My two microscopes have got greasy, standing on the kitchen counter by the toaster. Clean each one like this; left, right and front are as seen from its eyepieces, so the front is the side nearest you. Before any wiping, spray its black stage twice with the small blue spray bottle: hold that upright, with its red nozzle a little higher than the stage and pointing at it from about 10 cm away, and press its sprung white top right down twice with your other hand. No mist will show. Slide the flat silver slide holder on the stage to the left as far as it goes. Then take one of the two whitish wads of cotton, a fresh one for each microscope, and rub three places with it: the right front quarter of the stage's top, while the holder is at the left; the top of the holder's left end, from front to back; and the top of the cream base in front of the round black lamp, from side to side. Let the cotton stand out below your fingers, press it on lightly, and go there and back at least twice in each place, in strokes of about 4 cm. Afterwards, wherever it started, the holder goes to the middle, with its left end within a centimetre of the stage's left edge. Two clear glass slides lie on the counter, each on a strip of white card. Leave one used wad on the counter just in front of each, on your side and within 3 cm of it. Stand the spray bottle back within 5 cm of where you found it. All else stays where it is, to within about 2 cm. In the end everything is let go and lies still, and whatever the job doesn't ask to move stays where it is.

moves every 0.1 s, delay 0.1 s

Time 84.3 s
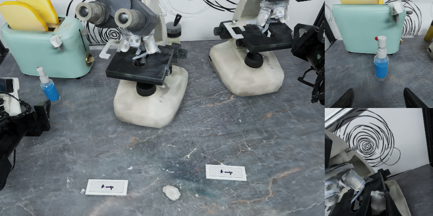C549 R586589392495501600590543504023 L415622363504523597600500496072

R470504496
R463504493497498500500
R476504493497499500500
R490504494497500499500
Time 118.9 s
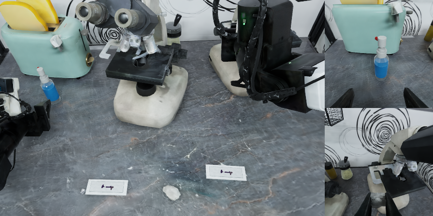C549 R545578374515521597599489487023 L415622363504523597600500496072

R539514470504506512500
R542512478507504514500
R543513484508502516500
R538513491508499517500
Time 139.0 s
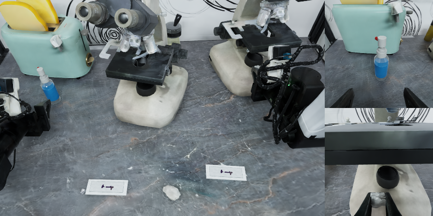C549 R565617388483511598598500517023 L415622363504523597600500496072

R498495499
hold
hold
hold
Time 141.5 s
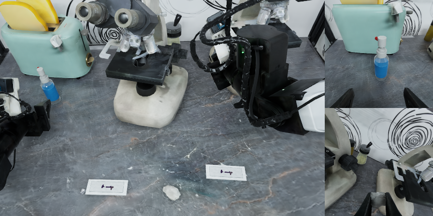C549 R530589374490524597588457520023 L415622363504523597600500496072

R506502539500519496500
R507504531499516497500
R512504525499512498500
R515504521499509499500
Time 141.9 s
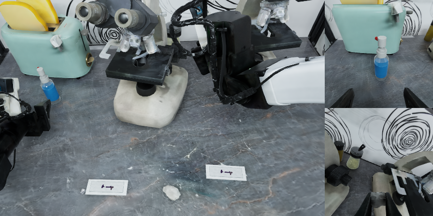C549 R529589384502524597588454509023 L415622363504523597600500496072

R515505519499507499500
R516505519499506499500
R512505517499505499500
R510505515499504499500
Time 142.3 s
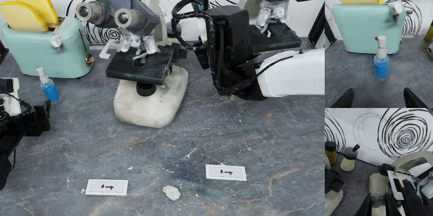C549 R532589388506524597589454505023 L415622363504523597600500496072

R508505515499503499500
R508506515499503499500
R508506515499503499500
R506505513
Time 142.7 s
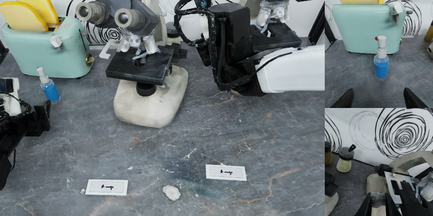C549 R533589390508524597589454503023 L415622363504523597600500496072

R504504510
R503504509
R503505508
R503505508
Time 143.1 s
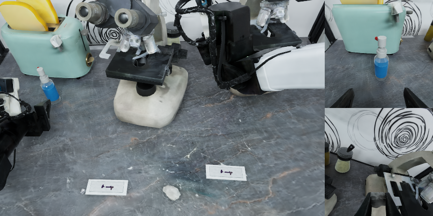C549 R534589391509524597589454503023 L415622363504523597600500496072

R503505508
R503504506
R503503503
hold
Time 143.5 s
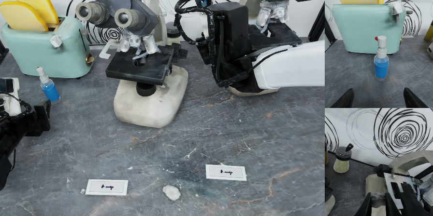C549 R534590393510524597589454502023 L415622363504523597600500496072

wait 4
R507500501
R514500502
R519500503
R519500502
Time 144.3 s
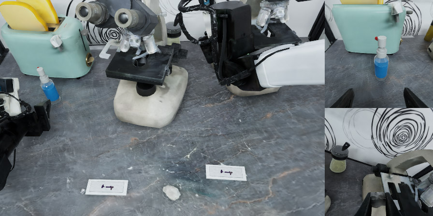C549 R539590395512524596588453501023 L415622363504523597600500496072

R511500499
R513499498
R518498498
R521497498
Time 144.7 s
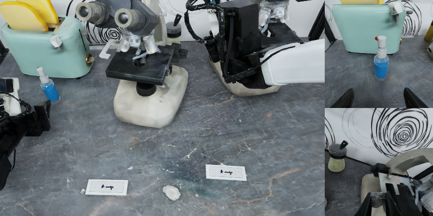C549 R539591396509526596589454504023 L415622363504523597600500496072

R520495497
R519495497
R518494497
R520494497
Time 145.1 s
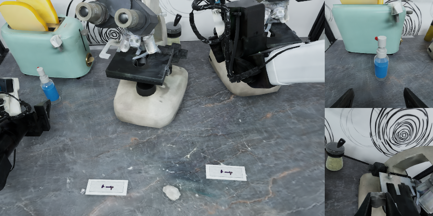C549 R542592396508526596588454505023 L415622363504523597600500496072

R522494498502503500500
R521494498502503500500
R517494497502502500500
R513494496502502500500
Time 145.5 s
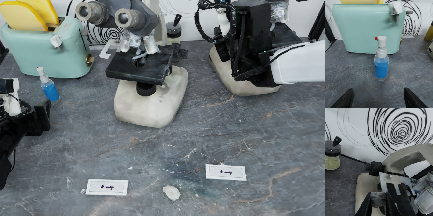C549 R545592397509527596588453505023 L415622363504523597600500496072

R511493496502502501500
R511493496502502501500
R511493496502502501500
R510494496502503500500
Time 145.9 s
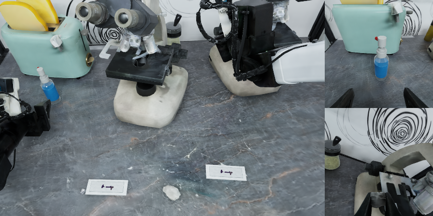C549 R546592397507527596589454506023 L415622363504523597600500496072

R509493497502503500500
R506493498502503500500
R505494499502503500500
R504494500502502500500
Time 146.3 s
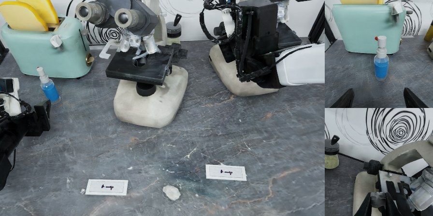C549 R547592396508527596589454506023 L415622363504523597600500496072

R504495500502502500500
R503495500
R503496500
R502496501
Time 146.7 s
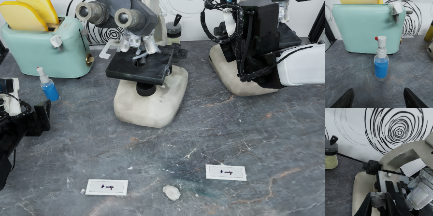C549 R547591396509526596589454504023 L415622363504523597600500496072

R501497501
R500498501
hold
hold
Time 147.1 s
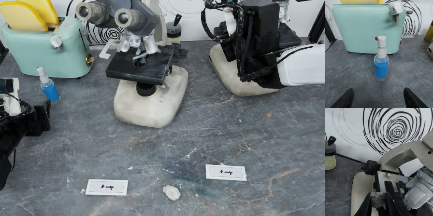C549 R548591396510525596589454503023 L415622363504523597600500496072

hold
hold
hold
R497505500
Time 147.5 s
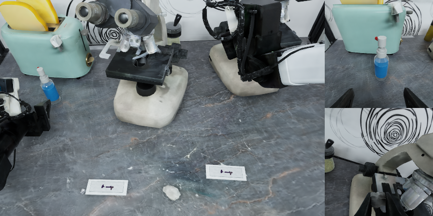C549 R550588396513522597589454499023 L415622363504523597600500496072

R490508499497496500500
R486508499497495500500
R488508499497495500500
R476506493497496500500
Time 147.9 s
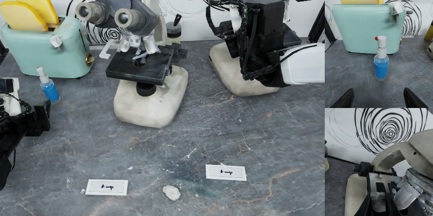C549 R551589396514522596589454497023 L415622363504523597600500496072

R464503487498496500500
R463501485498497500500
R479499475
R498497466500503501500
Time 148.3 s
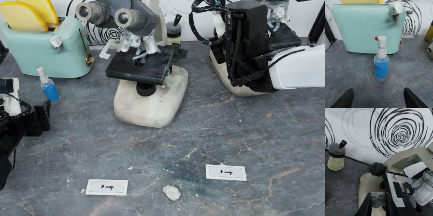C549 R540590392508525597588453505023 L415622363504523597600500496072

R506495458501504501500
R509496455500504501500
R506500455
R508504454498502500500
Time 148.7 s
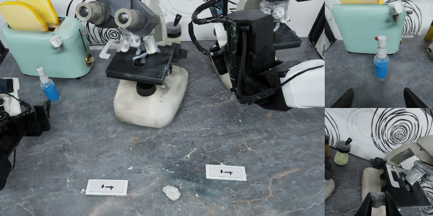C549 R540588380508524597588453505023 L415622363504523597600500496072

R508506468497502500500
R505511468493499498500
R503516466488496495500
R502520466487495494500
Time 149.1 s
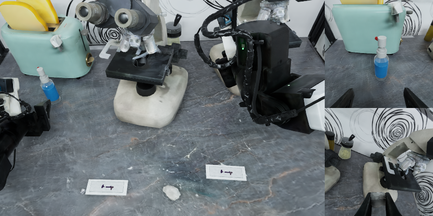C549 R541588367506527596587451508023 L415622363504523597600500496072

R499522467484492493500
R496527469480490492500
R494533468477487490500
R493534468475486489500
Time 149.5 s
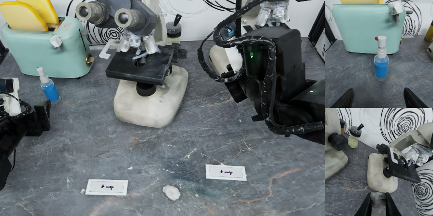C549 R541591358501540592583448522023 L415622363504523597600500496072

R492531469476485488500
R491527469476484489500
R490524468477484489500
R491523468477484490500
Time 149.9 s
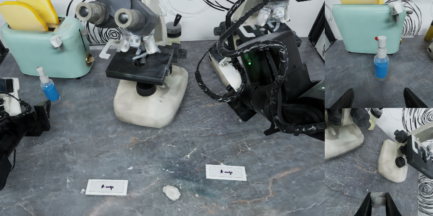C549 R540598351495557582574446541023 L415622363504523597600500496072

R491523467476484489500
R492524467476484489500
R492525466476484489500
R493528466475484489500
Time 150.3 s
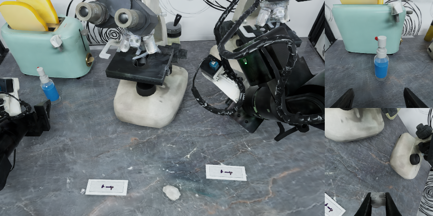C549 R538602343491572569561450561023 L415622363504523597600500496072

R494530465474484488500
R494528465474484488500
R494526464475484488500
R495525463475484489500
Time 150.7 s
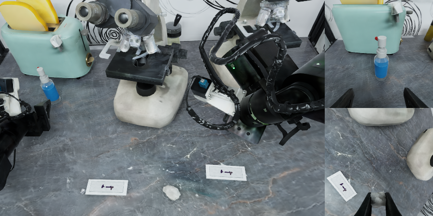C549 R536609335491586551546459578023 L415622363504523597600500496072

R496525462474484489500
R496525462474484488500
R496524462474484488500
R497524461474484488500
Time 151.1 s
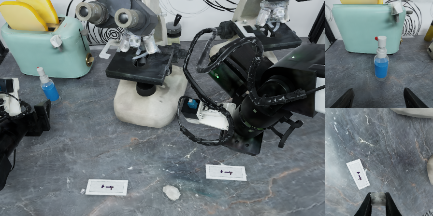C549 R534615326494595531530472591023 L415622363504523597600500496072

R498525462475485489500
R499526464477487490500
R501523469480489491500
R502521476484492493500
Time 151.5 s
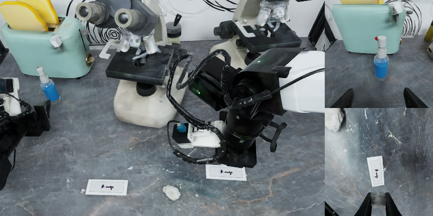C549 R532622318501599512515488598023 L415622363504523597600500496072

R503518482488495495500
R503517486491497497500
R503517486492497497500
R504518486492498496500
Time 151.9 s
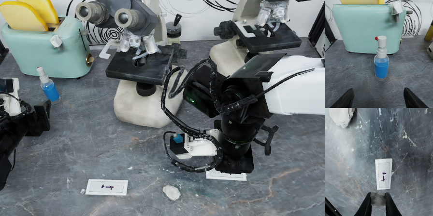C549 R531625316503600506510494599023 L415622363504523597600500496072

R504519486492498496500
R504518487492498496500
R505518486492498497500
R505515487493498497500
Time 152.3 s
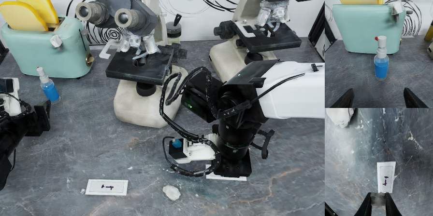C549 R531628316504600505509495599023 L415622363504523597600500496072

R505512487493499497500
R505510487493499497500
R505509487493499496500
R506509487493499496500
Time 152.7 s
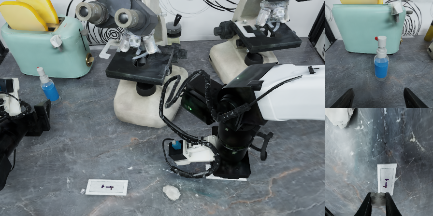C549 R531629316503600505509495599023 L415622363504523597600500496072

R506509487493499496500
R506507489494499497500
R505504491495499498500
R504502493497500498500
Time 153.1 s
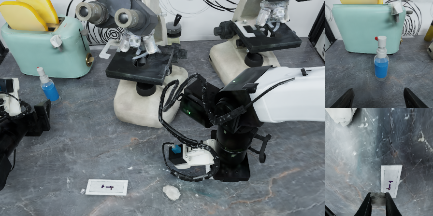C549 R532632313505600501508499600023 L415622363504523597600500496072

R503501496
R502501498
hold
hold
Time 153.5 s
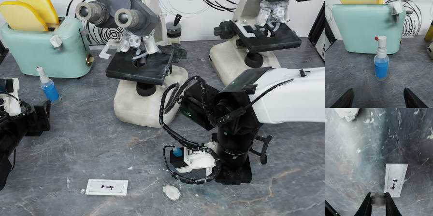C549 R532632312506600499508500600023 L415622363504523597600500496072

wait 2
R500504499
R500508498
R499511498
R497512500
R496511502
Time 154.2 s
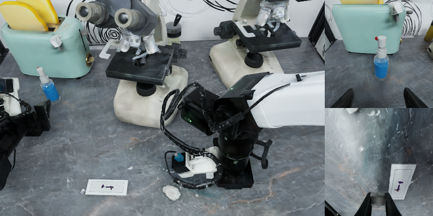C549 R533634311508600497507502600023 L415622363504523597600500496072

R495511502502500502500
R495508503502500502500
R495504504502500503500
R495501504502501503514
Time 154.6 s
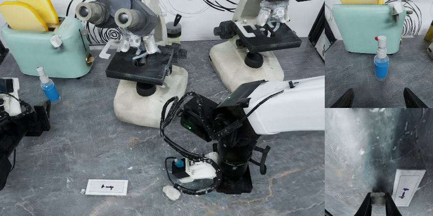C549 R534638310508600497507502600023 L415622363504523597600500496072

R495500504502501502510
R496499504502501502505
R496499504
R496499503
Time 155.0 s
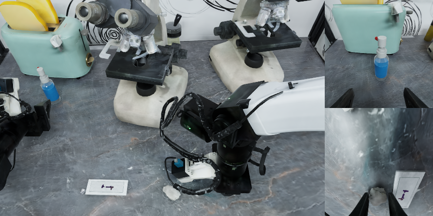C549 R533638310508600498507502600032 L415622363504523597600500496072

R497499503
R498499502
R499485501
R499472500
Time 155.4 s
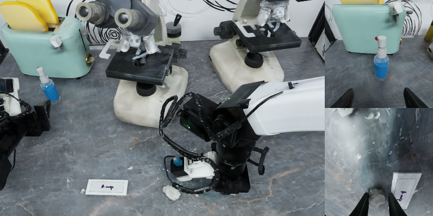C549 R533638311507600499508501600032 L415622363504523597600500496072

R499458500500500500514
R500449501501500501514
R503462498500500500508
R506479494
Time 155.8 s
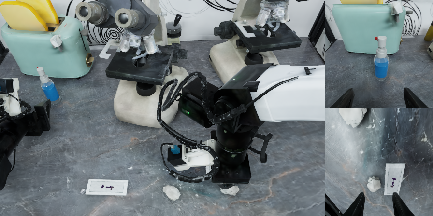C549 R530628312504600501508499600045 L415622363504523597600500496072

R508492493498500497500
R506495495
R503495498
R502495499
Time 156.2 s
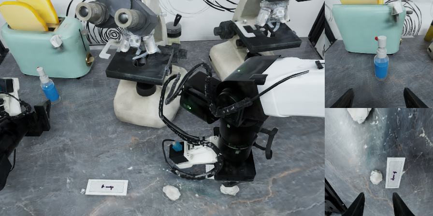C549 R532625311506600499508501600045 L415622363504523597600500496072

R501495500
R500495501
R499496502
R499497502
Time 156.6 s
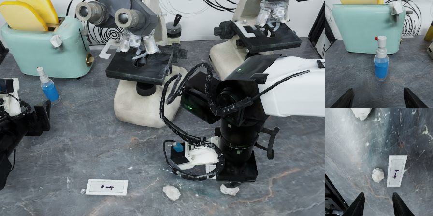C549 R532624310507600498508501600045 L415622363504523597600500496072

R500498502
hold
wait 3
R512492502500503501500 L511501492495497498500
R525484504501506502500 L523502485491494496500
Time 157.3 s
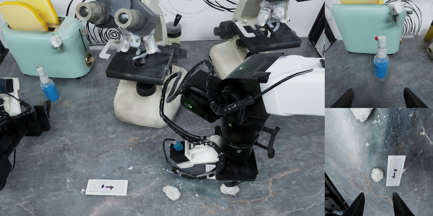C549 R532624311506600499508501600045 L415622363503523597600500496072

R531480504501507503500 L528503480488493495500
R532484504500510503500 L528506477485489494500
R529491502499511502500 L523515474481485493500
R522497500497510502500 L519521474480485494500
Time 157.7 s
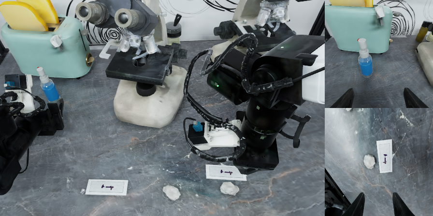C549 R540616314502600504519496598045 L427618359503528596600496498072

R520498500498512504500 L517524472479484494500
R519497500498513505500 L516524471478483495500
R517498500498513505500 L515517476481484496500
R516498500498514506500 L517510477483484495500
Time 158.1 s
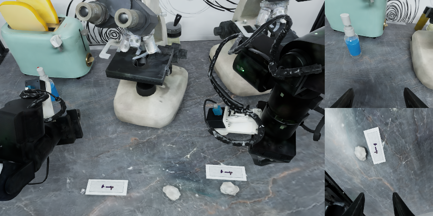C549 R547613317499600506533495594045 L438622351498544590599490507072

R516499501498515506500 L517510475482482495500
R514499501498514506500 L515510475483484496500
R514498501498514506500 L516510473483483497500
R514497502499515507500 L516510471482482497500
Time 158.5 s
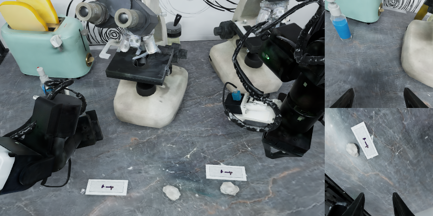C549 R554610319496600508548495588045 L449623345492559581597485520072

R512497503499514507500 L515509473484484498500
R513495505500515508500 L515511472483484498500
R513494506500515508500 L513513469481483499500
R511494507501514508500 L512511471483485500500
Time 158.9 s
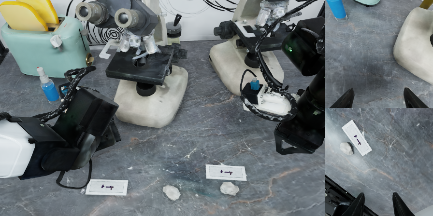C549 R560609320493599508562498578045 L460624339489570570593483532072

R504496505501508506500 L515508470483485500500
R498498503500504505500 L516509468482484499500
R496500502500501504500 L514508471484486500500
R496500502500501504500 L517508469483486499500
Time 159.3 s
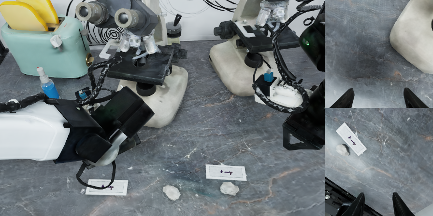C549 R562607321491599510567499574045 L469625334487579560589483542072

R497501502500501503500 L517509466481486499500
R497501502500501503500 L516507469482487500500
R497501502 L518507467481487499500
R498501502 L518507465481487500500
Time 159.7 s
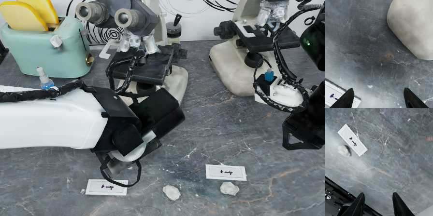C549 R562607321489599510568500574045 L479626328487587548583483553072

R498501502 L515507467482488500500
R499501502 L517507466481488500495
R500501502 L515506467481488501495
L515505469482489501500
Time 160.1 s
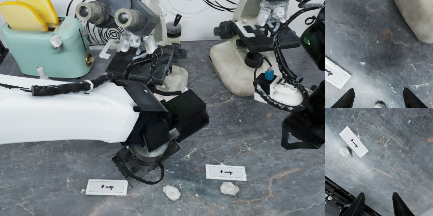C549 R561607321488599510568501573045 L491627321489594532576487564068

L506504474486492503500
L501504475487493504500
L500504478488493505500
L502503480489494504500
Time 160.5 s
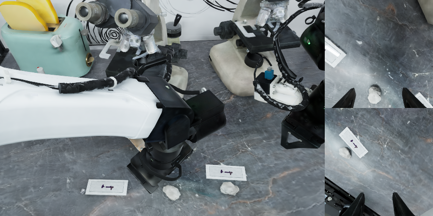C549 R561607321488599511568501573045 L496628316491597523572490569067

L501503481490495504500
L498503482491496505500
L497502484492496505500
L497503484492496505500
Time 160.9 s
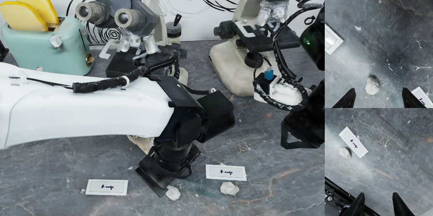C549 R561607321488599510568501573045 L501628313493598516569493572067

L496502485492496505500
L496502485492497506500
L494502487494498506500
L492502488495498507500
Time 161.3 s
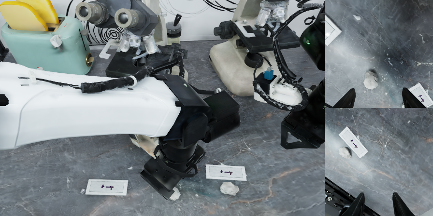C549 R561607321488599510568501573045 L503629312495599513567494574067

L489502489495498507500
L488502491496499507500
L489502491496499507500
L489502492496499507500
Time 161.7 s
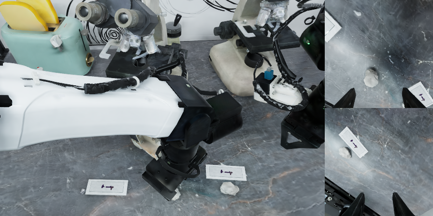C549 R561607321488599510568501573045 L503629311494599512566495575067

L490502492496499506500
L491501494497500505500
L493500496498500503500
L496499498
